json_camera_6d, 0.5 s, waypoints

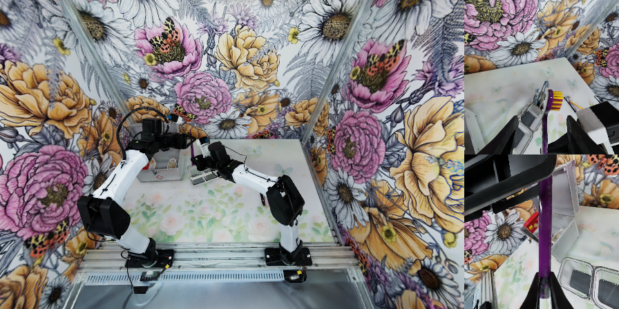R -184 24 840, -83 -11 55, 56 -20 80, 13. L -201 -74 815, 63 -18 76, 78 14 -61, 61. Camera 902, 0 -65 -76
{"right": {"position": [-0.184, 0.024, 0.840], "rotation": [-0.025, -0.973, -0.229, 0.562, -0.203, 0.802], "gripper": 0.013}, "left": {"position": [-0.201, -0.074, 0.815], "rotation": [-0.007, -0.974, -0.225, 0.778, 0.136, -0.614], "gripper": 0.061}}

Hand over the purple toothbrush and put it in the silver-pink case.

{"right": {"position": [-0.184, 0.024, 0.840], "rotation": [-0.025, -0.973, -0.229, 0.562, -0.203, 0.802], "gripper": 0.000}, "left": {"position": [-0.193, -0.080, 0.820], "rotation": [-0.005, -0.971, -0.237, 0.769, 0.148, -0.621], "gripper": 0.062}}
